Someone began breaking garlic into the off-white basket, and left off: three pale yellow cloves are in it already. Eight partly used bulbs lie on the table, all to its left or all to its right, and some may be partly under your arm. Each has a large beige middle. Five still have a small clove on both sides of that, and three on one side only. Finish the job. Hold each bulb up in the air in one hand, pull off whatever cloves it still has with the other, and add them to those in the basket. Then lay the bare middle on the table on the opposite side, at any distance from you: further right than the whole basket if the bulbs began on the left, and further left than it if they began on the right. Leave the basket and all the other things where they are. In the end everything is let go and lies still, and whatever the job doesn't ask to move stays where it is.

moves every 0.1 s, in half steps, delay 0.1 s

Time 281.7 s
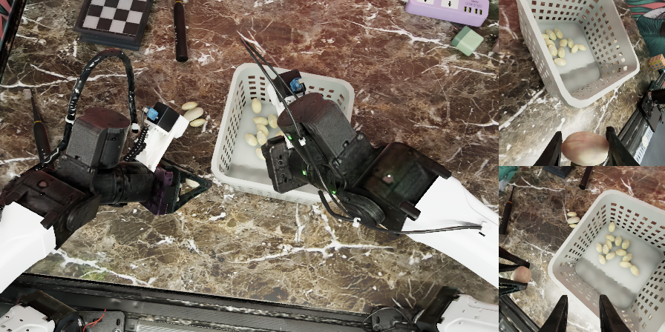C571 R505672315457577548588525540029 L479686311573564523566439456040

R460496473499526522500 L500476518456446473490
R456502471497526525500 L502476518450442472490
R445508463497526525500 L502476518444436469490
R458512471496520519500 L502474520459448475490
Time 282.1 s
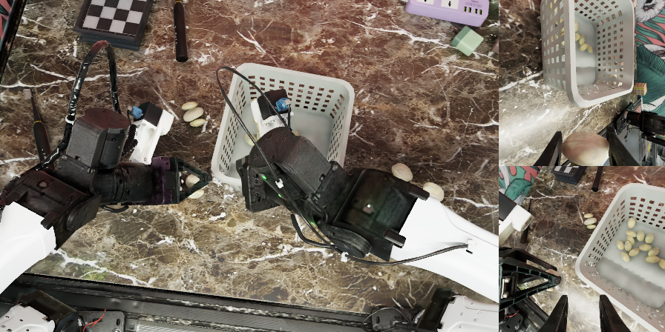C571 R498671310453572550588534533029 L479686311573564523567427489040

R468512482496524519500 L500474520457448475490
R474510485496524519500 L500474520457448475490
R471510481496522519500 L500474518459448475490
R474512483496518517500 L500474518463452476490
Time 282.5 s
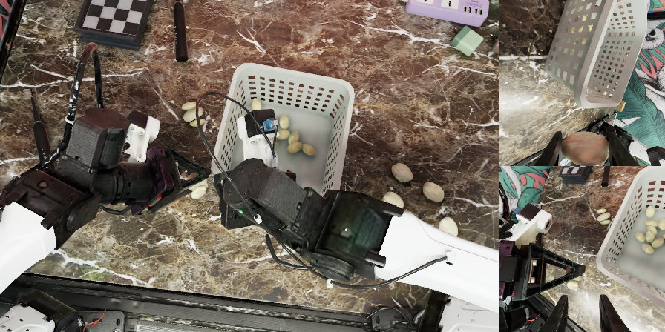C571 R490671305449569552586544525029 L479686310573564523559423526040

R483512490498516512500 L500474518473460479490
R490516501501514508500 L500474518473460479490
R495518509502510502500 L500474518473460479490
R498522512502508500500 L500476518471460479490
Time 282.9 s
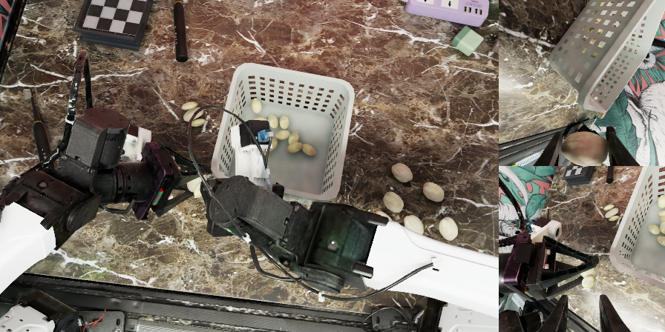C571 R486672303447566553584551519029 L479686310573564523546428553040

R498524512502506498500 L500476518469460480490
R498522514503506496500 L500476518469460480490
R500522514503504496500 L500476518475464481490
R503518512503504496500 L500476518486474486490
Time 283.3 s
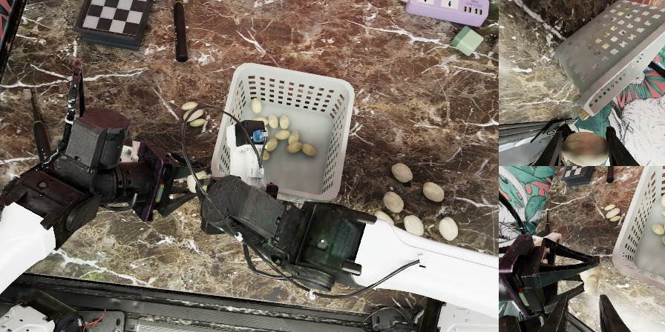C571 R484674304448566554584552518029 L479686310573564523530439573040

R507512507 L500476518497482490490
R509510505 L500476518505488493490
R509512505503504496500 L500476518509492493490
R511512505503504496500 L500476518511494495490
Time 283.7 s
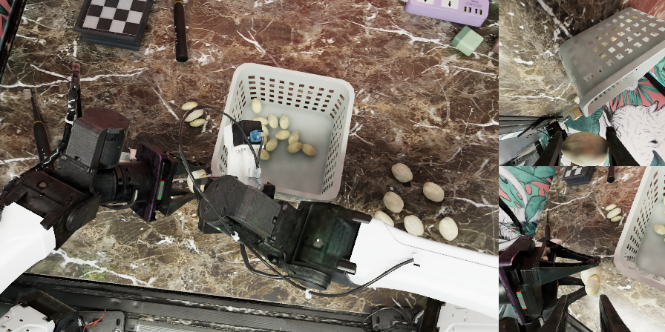C571 R484674304447566554583552518029 L479686310573564523523444580040

R511512505503504496500 L500476518511494495490
R511512505 L500478516512496497490
R506506503 L499482512510496497490
L499490510508496499490
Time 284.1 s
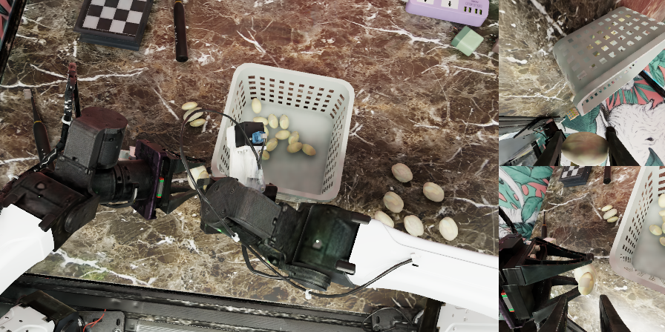C571 R485676305449566556585550517029 L480684311574562526521442579040

L499496506
hold
hold
L500504496
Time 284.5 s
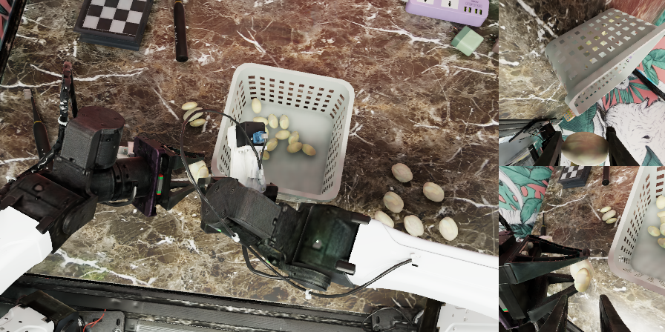C571 R485676305450566556585550517029 L480683313574560529519439577040

L500504496
L500504496
L500504496
L500502496
L500502498
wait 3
R495506507502500500500
R490512513504502500500
R486516516504504500500
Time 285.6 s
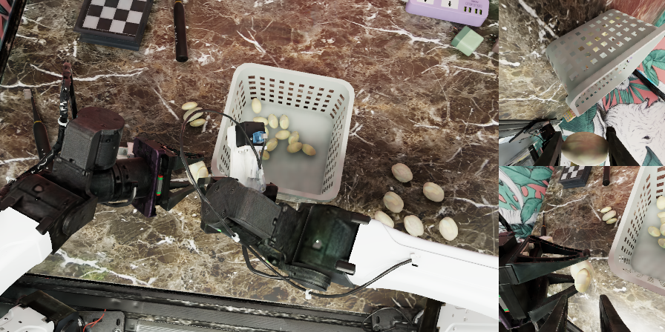C571 R484676306449565557585550518029 L479683313574561530519439577040

R486518518504506498500
R490514517504506500500
R490508517506506501500
R490504517506506501500
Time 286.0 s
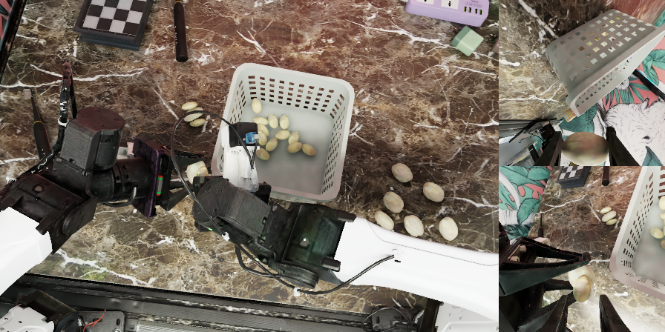C571 R483678307451565558585549517029 L479683313574561530519439577040

R490508519506506501500
R492510515504504500500
R496506513
R499504510
